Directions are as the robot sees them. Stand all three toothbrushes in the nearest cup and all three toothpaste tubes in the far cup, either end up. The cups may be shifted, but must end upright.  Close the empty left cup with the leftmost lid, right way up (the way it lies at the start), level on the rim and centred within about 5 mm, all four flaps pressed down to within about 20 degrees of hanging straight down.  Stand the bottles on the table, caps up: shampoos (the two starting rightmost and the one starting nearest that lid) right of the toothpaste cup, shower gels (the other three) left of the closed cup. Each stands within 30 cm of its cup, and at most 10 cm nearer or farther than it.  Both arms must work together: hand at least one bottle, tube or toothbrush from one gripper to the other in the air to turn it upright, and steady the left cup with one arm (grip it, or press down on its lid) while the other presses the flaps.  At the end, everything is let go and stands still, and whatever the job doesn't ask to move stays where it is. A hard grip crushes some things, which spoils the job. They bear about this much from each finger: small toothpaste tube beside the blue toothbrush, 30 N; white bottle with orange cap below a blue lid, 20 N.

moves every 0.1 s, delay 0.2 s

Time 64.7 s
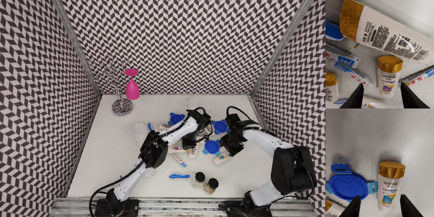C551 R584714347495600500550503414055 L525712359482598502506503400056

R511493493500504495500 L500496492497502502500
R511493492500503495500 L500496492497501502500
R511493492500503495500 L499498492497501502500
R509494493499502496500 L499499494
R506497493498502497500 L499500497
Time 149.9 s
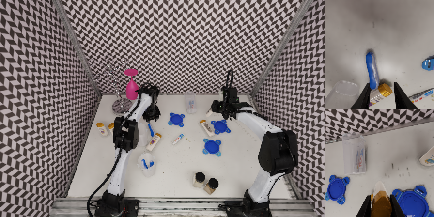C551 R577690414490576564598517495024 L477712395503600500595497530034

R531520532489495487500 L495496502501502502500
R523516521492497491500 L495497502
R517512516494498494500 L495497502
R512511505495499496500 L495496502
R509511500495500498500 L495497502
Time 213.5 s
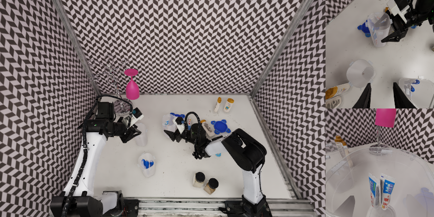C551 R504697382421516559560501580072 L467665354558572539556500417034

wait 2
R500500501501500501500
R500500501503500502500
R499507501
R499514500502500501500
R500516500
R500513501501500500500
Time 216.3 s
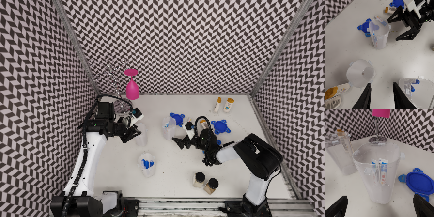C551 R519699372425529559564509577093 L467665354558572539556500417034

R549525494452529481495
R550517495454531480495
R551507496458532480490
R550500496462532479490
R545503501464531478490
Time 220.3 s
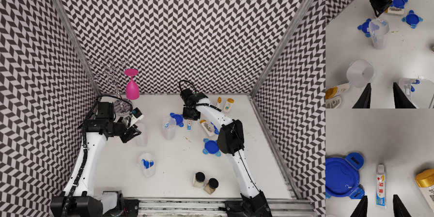C551 R540712403504597523599500483034 L467665354558572539556500417034

R497505506502501501500 L500497509502490501500
R495510512505502503500 L500493518504480501500
R497521509503503502500 L513492522505471499500
R501532502500502500500 L527492521505465496500
R503533499 L539494520507462489518
R502530500 L541494523509458483518
R502523500499501499500 L541492523511457473510
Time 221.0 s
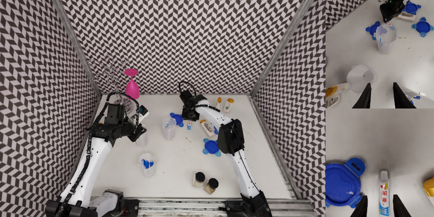C551 R540719404504597524598501481034 L477665357548570553573502432042

R503521499 L541485524514456466500
R503519497498501498500 L541479522515458456500
R504517495497500498500 L542473521516459448500
R503511498498500498495 L542477518514463441500
R503511498498500498495 L541482515511466437500
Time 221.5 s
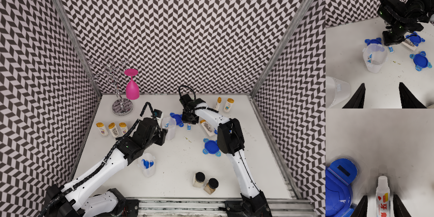C551 R540723404504597524598501480034 L499668358542551575591479464051

R503511498498500498490 L536491511507472441500
R503511497498500498490 L532495508504476445500
R505510494496500498490 L524499506502482456500
R506508491495500497491 L518503503501486466500
R505494490495501498494 L508501502501490477500
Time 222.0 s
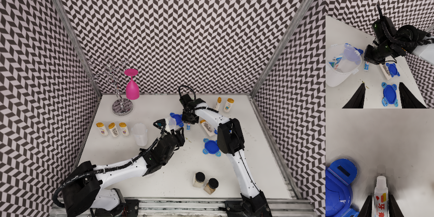C551 R540723404504597525598501480019 L517674359540525588572432487051

R504479489496502499495 L503500501501493486500
R493446492502509511495 L498498500501495492500
R482415498510515523495 L497498499501496495500
R478405482508524533505 L497500498501497497500
R479408465503529539500 L498501498501497498500
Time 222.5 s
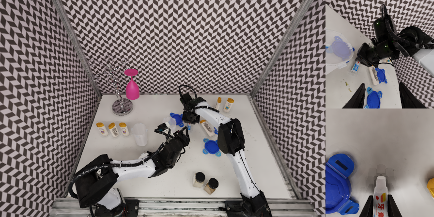C551 R539716402501597523596505474018 L520675360538519591560420492051

R482431451494530539500 L498502498
R482453449488529538500 L498502498
R483472457485525533500 L498503499
R484479463485521528500 L498503500
R487485475489515521500 L499502500
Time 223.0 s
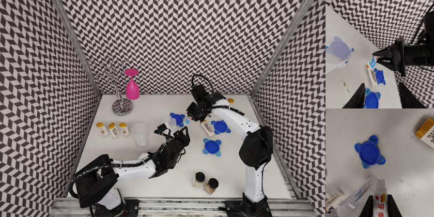C551 R536688385471591528571540443018 L520675360537518591559419492051

R490487483492510515500
R492491491496505510500 L501500499
R493494495498502507500 L502499500500502500500
R495496497499501505500 L505500507
R496494497500500504500 L509500514501503499500
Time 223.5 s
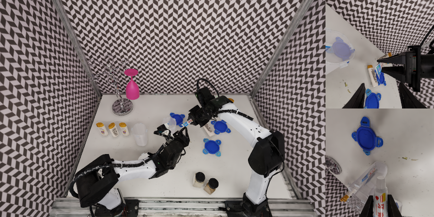C551 R533686378461589524555543429018 L520675360536517592559419492051

R496493498501500504500 L512502522501502500500
R497493498501499503500 L513499529
R497494498 L512491526502501499500
R498496499 L510488520502502498500
R499498500 L508487512502502498495
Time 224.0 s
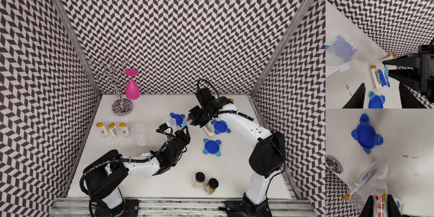C551 R533685378459588524554545429018 L522680366534520592560420495051

L507488508502502499495
L506490505502502500490
L505490505502502499490
L505490505502502499490
L505490505502502500490
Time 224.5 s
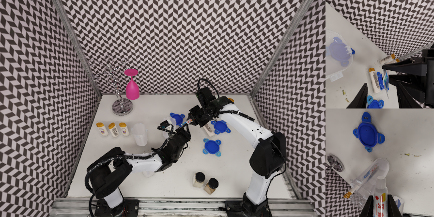C551 R532684378458587524554545429018 L523679368535519592559420494039

L504491504502502500492
L502494502
hold
hold
hold
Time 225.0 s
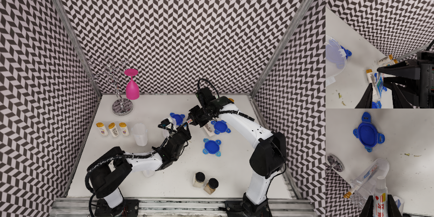C551 R532684378458587524554545429018 L524677369536517592559420492029

hold
hold
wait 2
L499499500500500500477
L500500500500500500477
L500499500500500499490
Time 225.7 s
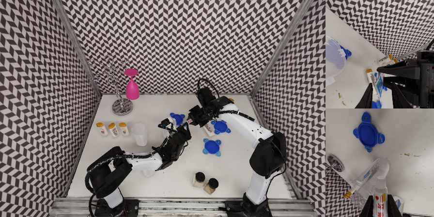C551 R532684378458587524554545429018 L524677369536518592559420492016

L501498499
L501498499
L501498499
L501498499
L501498499
R501501498499500499516
R501501497498500499516
R506495491497499498510
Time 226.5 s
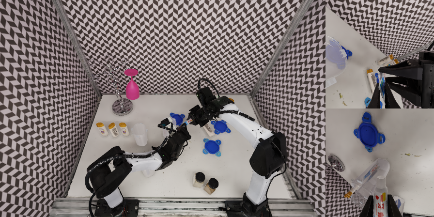C551 R533684378457587524553546429023 L524677370536518592559420492006

R510489486496499498500
R512478490499500500500 L493510495495500509500
R513469493501500501500 L486518491491500517506
R511470497503500502500 L466520480483502533500
R507476500504500502500 L450517472478504544500
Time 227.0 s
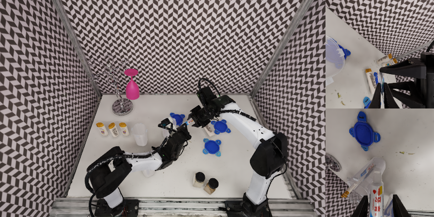C551 R535681375459589521555542428033 L524678369537521591562422493005

R507492500504494498500 L441505467473506550500
R509504502504489494500 L436499467470508552500
R516515508506480487500 L437494468468510551500
R522524513508473482500 L435492466466511551500
R527538520507466477522 L448492481465512547500
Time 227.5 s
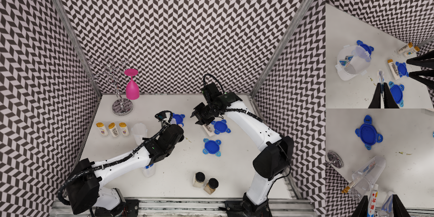C551 R538676375460589523562545436033 L509669362526553581589455501005

R531550523504462474522 L462494497464512544500
R533554524502458473511 L489505524470508534500
R535553522500456474500 L507511539476506525500
R535550520498454476500 L506513526484504516500
R535548519495453477500 L499510510490503511500
